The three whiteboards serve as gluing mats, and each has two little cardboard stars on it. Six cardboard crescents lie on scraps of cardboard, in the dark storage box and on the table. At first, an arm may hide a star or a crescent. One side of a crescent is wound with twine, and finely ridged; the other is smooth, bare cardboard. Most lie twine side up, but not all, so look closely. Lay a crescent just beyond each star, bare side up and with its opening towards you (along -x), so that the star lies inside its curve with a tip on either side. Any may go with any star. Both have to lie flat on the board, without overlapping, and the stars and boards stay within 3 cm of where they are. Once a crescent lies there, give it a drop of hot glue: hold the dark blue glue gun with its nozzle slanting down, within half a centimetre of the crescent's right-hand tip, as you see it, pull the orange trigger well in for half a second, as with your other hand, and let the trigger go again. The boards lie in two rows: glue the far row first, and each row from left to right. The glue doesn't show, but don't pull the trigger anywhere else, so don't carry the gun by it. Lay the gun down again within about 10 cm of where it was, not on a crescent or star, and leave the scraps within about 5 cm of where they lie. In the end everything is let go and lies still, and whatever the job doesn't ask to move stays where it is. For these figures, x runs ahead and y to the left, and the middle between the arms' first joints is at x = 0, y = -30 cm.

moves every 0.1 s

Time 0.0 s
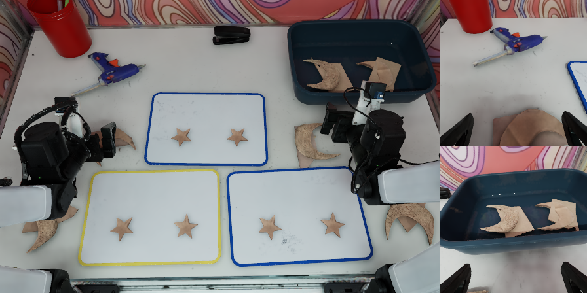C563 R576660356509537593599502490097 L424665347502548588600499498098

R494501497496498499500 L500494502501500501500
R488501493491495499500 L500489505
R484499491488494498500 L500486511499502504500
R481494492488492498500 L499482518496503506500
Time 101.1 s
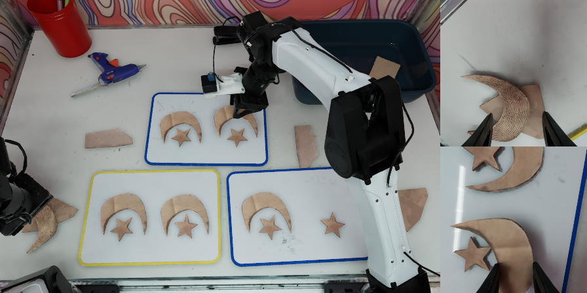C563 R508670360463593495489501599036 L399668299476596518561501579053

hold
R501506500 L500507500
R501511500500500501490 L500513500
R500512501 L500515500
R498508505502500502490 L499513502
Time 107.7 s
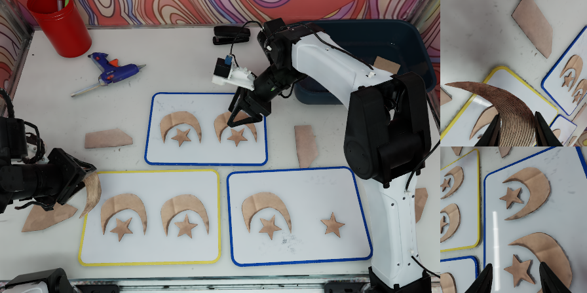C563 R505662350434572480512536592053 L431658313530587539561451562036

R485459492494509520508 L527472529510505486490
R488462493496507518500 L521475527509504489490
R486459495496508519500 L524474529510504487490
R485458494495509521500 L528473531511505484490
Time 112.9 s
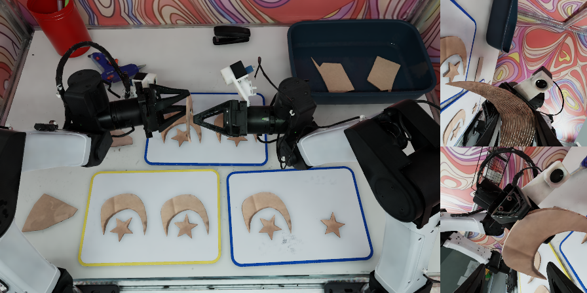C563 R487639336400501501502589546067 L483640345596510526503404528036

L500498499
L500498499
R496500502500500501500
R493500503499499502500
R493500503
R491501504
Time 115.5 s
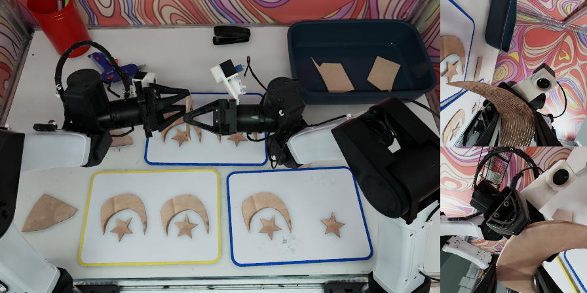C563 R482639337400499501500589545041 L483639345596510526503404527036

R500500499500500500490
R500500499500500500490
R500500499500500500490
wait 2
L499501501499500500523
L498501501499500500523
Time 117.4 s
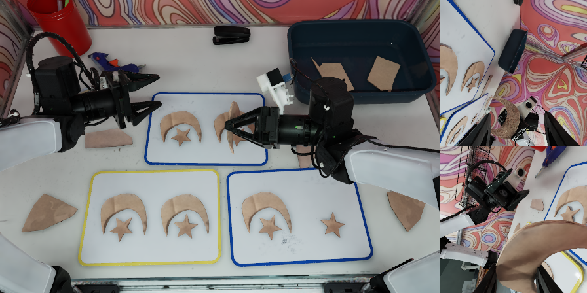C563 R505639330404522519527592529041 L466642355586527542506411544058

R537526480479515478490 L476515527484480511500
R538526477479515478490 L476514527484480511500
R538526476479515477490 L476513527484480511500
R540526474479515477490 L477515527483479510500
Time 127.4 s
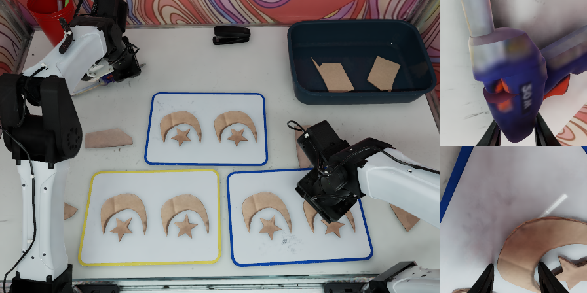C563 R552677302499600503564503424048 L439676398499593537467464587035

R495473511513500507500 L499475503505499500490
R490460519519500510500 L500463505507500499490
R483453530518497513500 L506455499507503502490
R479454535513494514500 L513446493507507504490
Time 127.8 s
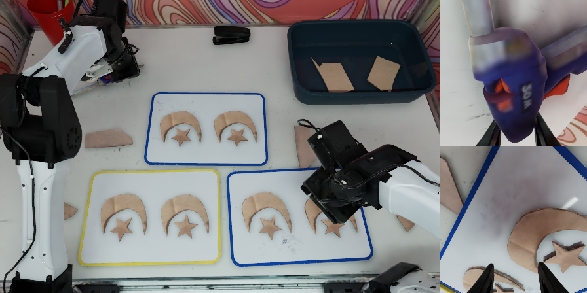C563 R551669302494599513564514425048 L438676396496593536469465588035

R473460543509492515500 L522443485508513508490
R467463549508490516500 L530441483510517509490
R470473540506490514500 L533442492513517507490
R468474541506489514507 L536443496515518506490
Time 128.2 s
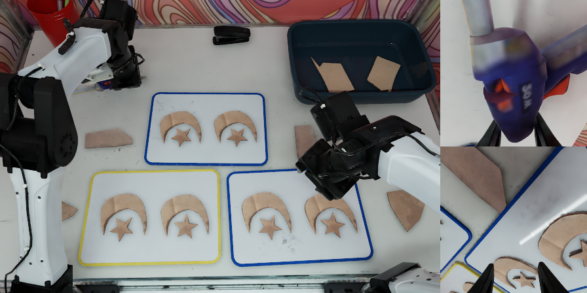C563 R546663312484598513566520428050 L442672386490594531485467593035

R467473543507489515507 L534445497516519507490
R469473542508490514500 L528449499515516505490
R468472544509490515509 L529448499515516506490
R467471546509490516509 L533447498516518506490
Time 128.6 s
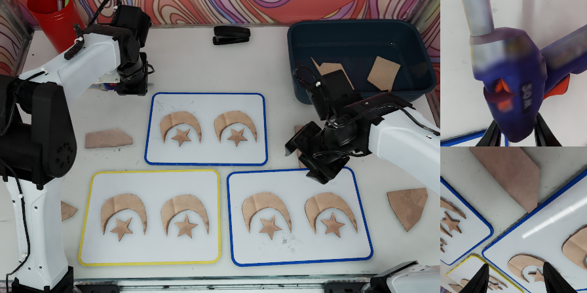C563 R541660321475596511569526432061 L447670380486593533503467594035

R470472543509491514500 L530449499515516505490
R468472544509490515508 L533449496515517505490
R467471545508490515508 L533449495515518506490
R470473541508491514500 L528452497515515504490
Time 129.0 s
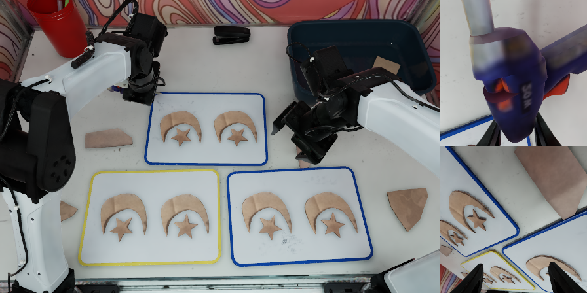C563 R534656331466594510570532437071 L453668373482592536523468592035

R470472543508490515509 L532451495514516505490
R469471542508490516509 L534451494515517505490
R472472540508491514500 L530453496514515504490
R470472541508490515508 L532454493514516504490
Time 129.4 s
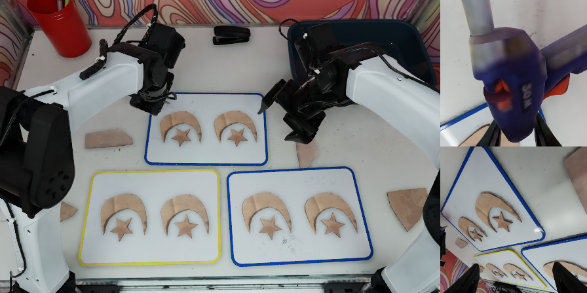C563 R528653340458590509571539441081 L459665366479589540540471587035

R468471540508489516508 L533454492514517505490
R471473537508491515500 L528456494513515503490
R469473537508490515509 L532456492513516503490
R466472536507489515508 L533457490513517504490
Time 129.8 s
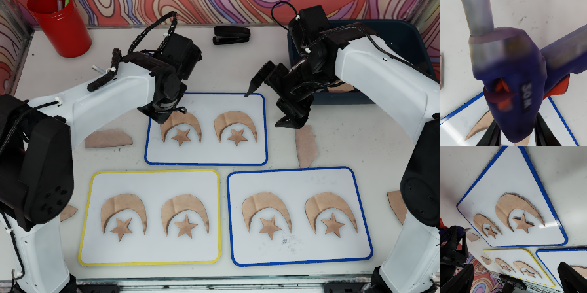C563 R522650349449586506571546446093 L465663360477587543556476579035

R468472535508490514500 L528459492513514503490
R465473533508490515500 L532460490513516503490
R462474530506489516500 L533461489513517504490
R465475528507491515500 L529462492512514502490
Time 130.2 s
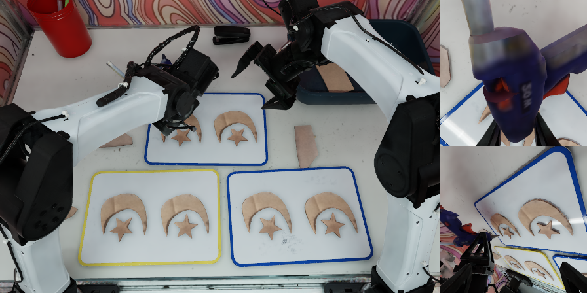C563 R516648358443582505570551450095 L469662354475585547569482570035

R461478523507490515500 L532465491512515501490
R459480514506490514500 L530467492512514501490
R456478515507490515500 L528470491512514501490
R465480512507491513500 L525468497512510498490
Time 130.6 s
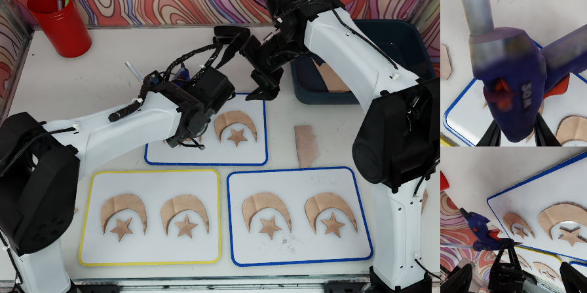C563 R506647363436577501568558455095 L475663347474582551582491557035

R470482506506493512500 L522471503512509496490
R474483504506494512500 L519472507512507495490
R473483504507494512500 L519475507512507495490
R473485505507494512500 L518475507511507494490
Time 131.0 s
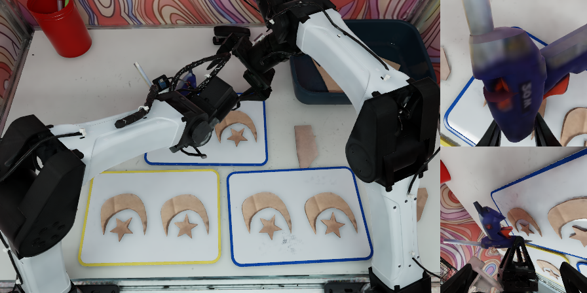C563 R502646362433574499567560457095 L476665346473580553586495551035

R474486505507494511500 L520474507511506493490
R476488506507495511500 L521475507511506493490
R477489506506495510500 L521474507511506493490
R477490507506496510500 L521476507511506493490
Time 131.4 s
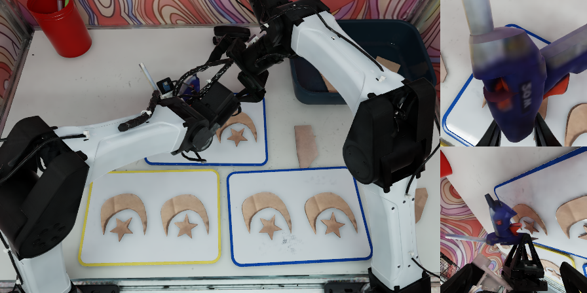C563 R499646361431572497567562458095 L477667345473580554588497547035

R478489507507496510500 L520475507511505492490
R481487508507496510500 L520473508511504491490
R483487508507496509500 L519471509510503491490
R485485509507497509500 L519470509510502490490
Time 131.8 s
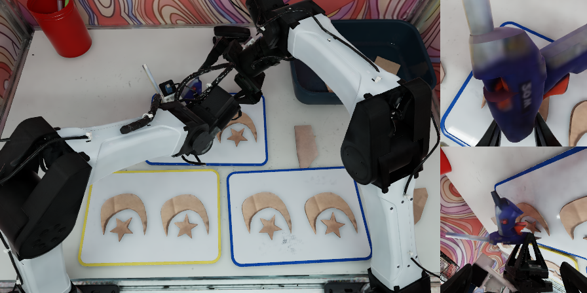C563 R497647361430571496566563459095 L477668345474579555590499544035

R486486509507497509500 L519470509510502490490
R486486509507497509500 L519470509510501490490
R486486509507497509500 L517471508510501491490
R488487508506497507500 L513476507508500492490
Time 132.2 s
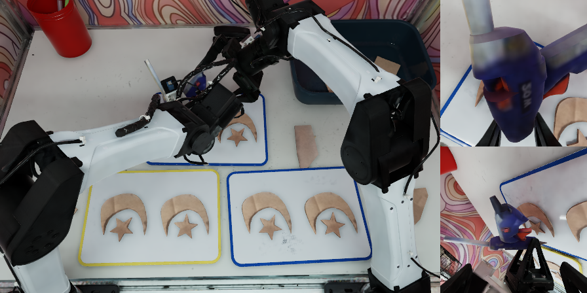C563 R495645362427569497564566461095 L480663346479577560590492543035

R491490506505498505500 L508484506505500495490
R494493505504499503500 L503494504502499497490
R497494504503499502500 L501499502
R499496503 L501500502
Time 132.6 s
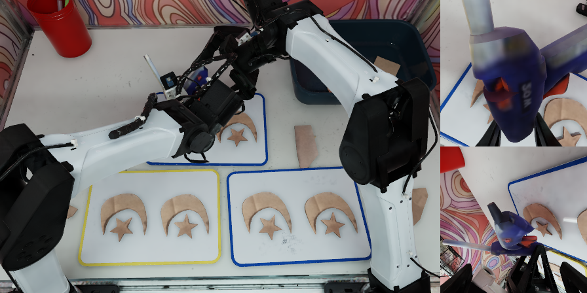C563 R493644363425566498562569464095 L481661347481576562590488542035

R500497502 L501500502
hold
R502502500 L500502500
R502502500 L500503499
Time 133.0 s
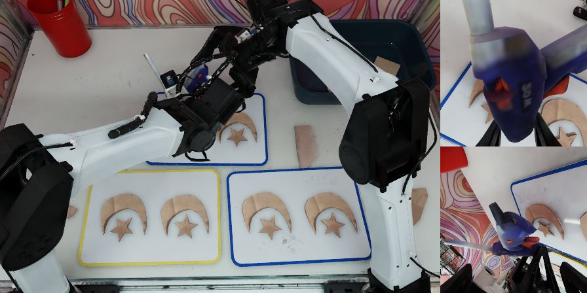C563 R493643363424566499562570465095 L482660347482575563589486543035

R501502500 L500503499
R502501500 L500503499
L500503499
L500503499
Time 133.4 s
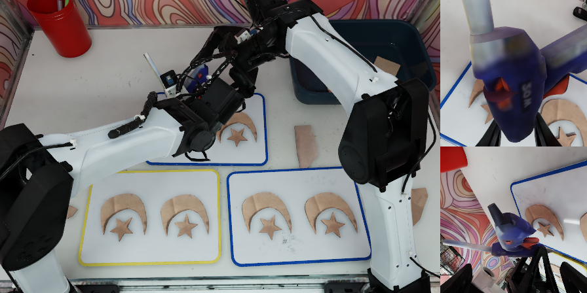C563 R493643363425566499562570465095 L482660347482575563589486543035

L499503499
R496511500 L498510499
R491521500499500498500 L497518500
R487530501 L498523500
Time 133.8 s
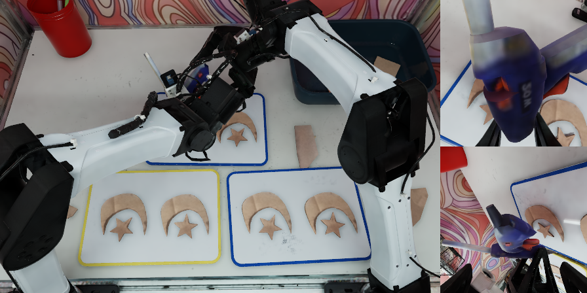C563 R493644364424566499562571466095 L482660348482575563589485543035

R485537500 L498528498
R488531499 L497525497
R489525501 L497520497
R489519503 L498514498
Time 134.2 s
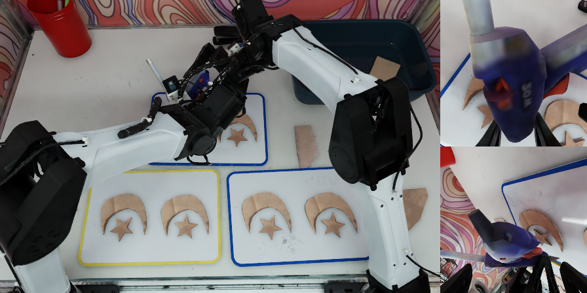C563 R488652363425566496563569465095 L482664348482575563589486543035

R489518503 L497513498
R490519502 L497514497
R491519501 L496515496
R493517501 L496515496
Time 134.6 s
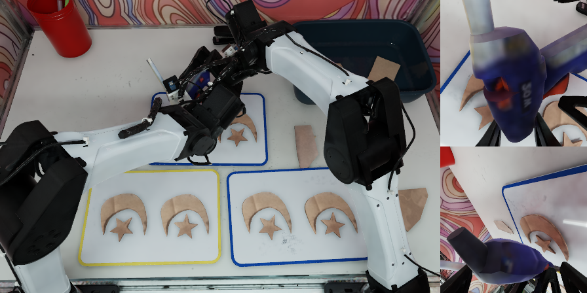C563 R485655363425566497563570466095 L483664348482575564589485542035

R493516501 L495515496498500502490
R493516500 L495515496
R493516500 L495515496
R495516499 L495514496498501502490
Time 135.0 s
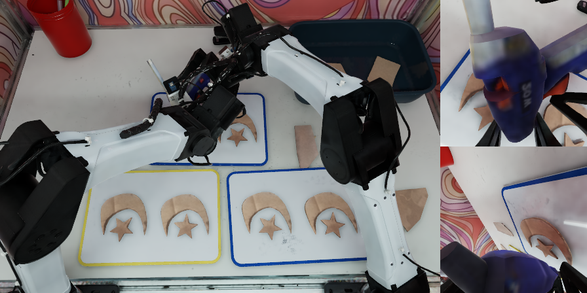C563 R483657363425566497563570466095 L483665348482575564589485543035

R497514500 L496514496
R499511500 L496513496
R499510500 L496512496
R499510500 L495512496498500502490
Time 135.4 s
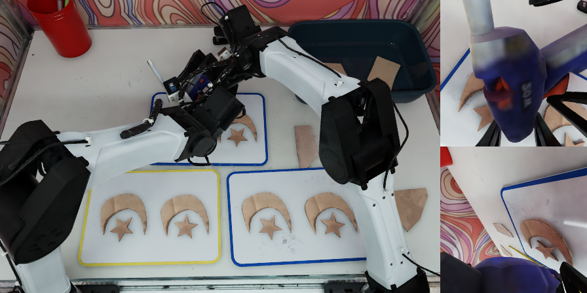C563 R483658363425566497563570466095 L483666348482575564589485542035

R500510500 L495512496498500502490
R500509499 L496511496498500502490
R500506499 L498507498
R500503500 L499502500
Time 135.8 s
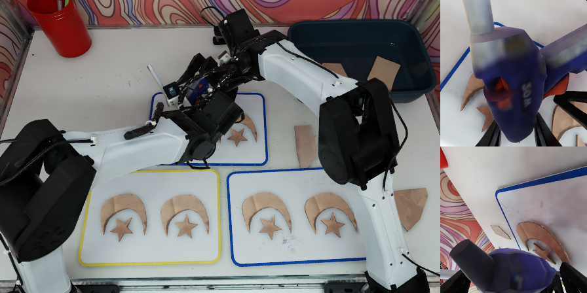C563 R483661363426567498563569464095 L482669347481576563589487543035

R499500501
hold
hold
hold
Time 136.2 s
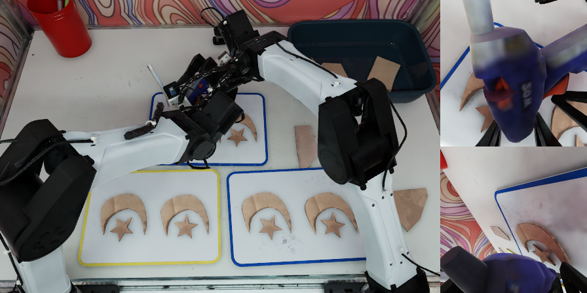C563 R483661363426567498563569464095 L482669347481576563589487543035

R500497500
R500497500
R500497500500500501460
R500497500500500501460
R500497500500500501460
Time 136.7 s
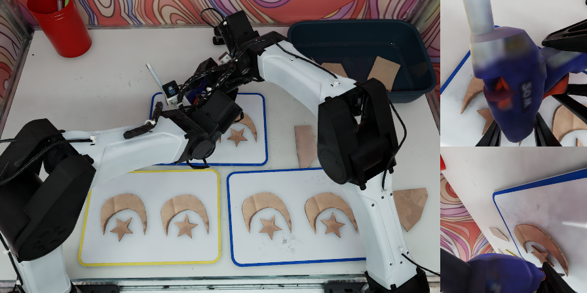C563 R483662363427568498564568464053 L481669348481575563590487543035

R499494500500499502473 L502501497
R500495499500499501481 L502499499
R500496499500499501485
R500496499500499501485
R500496499500499501485
R500496499
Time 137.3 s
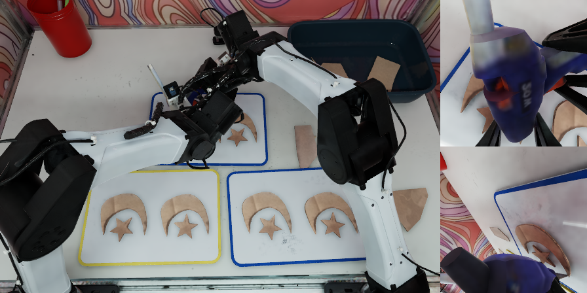C563 R483662363426568498564568464045 L481669347481576563590488542035

R500496499
R499496499
R499496499
R499496500
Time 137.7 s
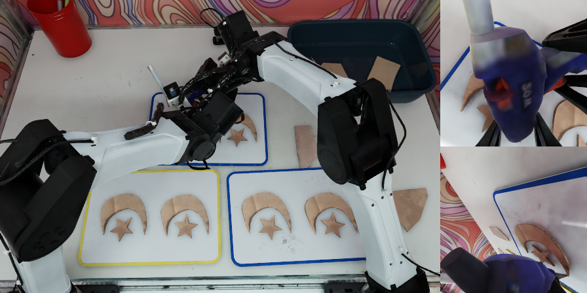C563 R483662363427568498564568464045 L482669347481576562590488542035

R499496500 L500498501
R499496500
R499496500
R499497500
R498497500
R499497499
R499497500
R499498500
R499498499
R499498499
R499498500
R499498500
R499498499
R499498500
hold
R499498500
R499498500500500501536
R499497500500500500535 L500499501
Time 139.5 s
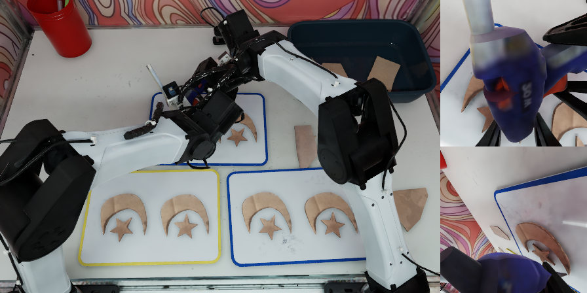C563 R482661363425566496563569464067 L481668347481575563589487544035

R500494500501500500539 L501497500
R503496504503501496517 L503495498500502500490
R511494504503502494509 L503492499501502499490
R517488505503503493500 L504488500502502499490
